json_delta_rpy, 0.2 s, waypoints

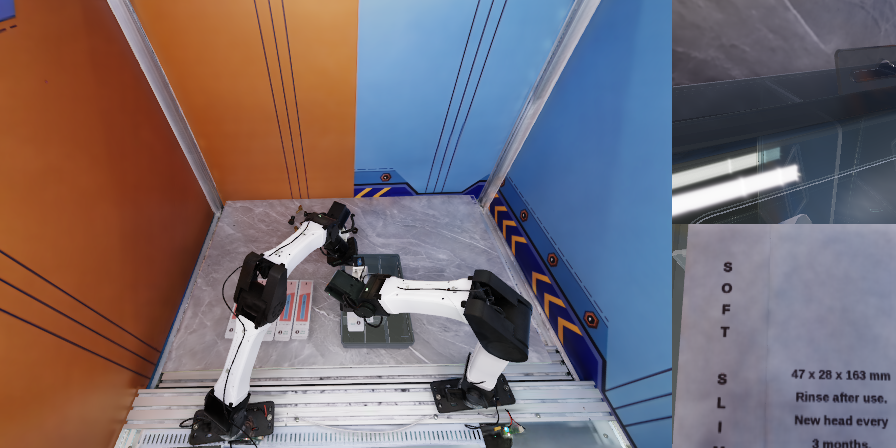R 275 -51 76, 57 -4 -82, -8 -100 -1, 73. L 395 -51 78, 1 -48 -88, -5 -88 47, 0. Camera -123 35 847, 67 -4 -74, -10 -99 -3

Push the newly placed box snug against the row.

{"right": {"position": {"x": -0.6, "y": 1.7, "z": 1.8}, "rotation": {"roll": -3.5, "pitch": 0.4, "yaw": 0.0}, "grip": 0.63}, "left": {"position": {"x": -8.4, "y": 9.3, "z": -27.5}, "rotation": {"roll": 3.9, "pitch": 3.6, "yaw": 0.3}}}
